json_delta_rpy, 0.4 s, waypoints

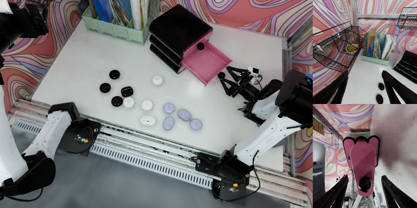R 365 -243 85, 52 85 -4, -7 -1 -100, 70. L 198 362 387, 93 23 -27, 24 -97 0, 71. Camera -96 -66 696, 38 10 -92, 28 -96 0

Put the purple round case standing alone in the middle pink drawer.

{"right": {"position": {"x": -48.9, "y": 6.7, "z": 26.3}, "rotation": {"roll": -4.3, "pitch": -2.8, "yaw": 1.1}, "grip": 0.74}, "left": {"position": {"x": -0.1, "y": -0.1, "z": -0.1}, "rotation": {"roll": 0.0, "pitch": 0.1, "yaw": 0.0}}}
